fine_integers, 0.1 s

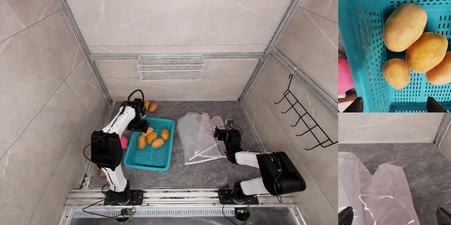R 374 -300 122, 94 -13 -32, -13 -99 5, 92. L 345 245 141, 6 0 -100, -16 -99 -1, 70. Camera -128 60 879, 65 0 -76, -1 -100 -1
37365,-30019,12215,24635,-1148,17635,9240,34471,24468,14079,-31209,2565,-914,7044

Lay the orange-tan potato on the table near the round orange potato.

37372,-30011,12235,24629,-1150,17645,9240,32086,23826,15283,-31276,2703,-447,7020
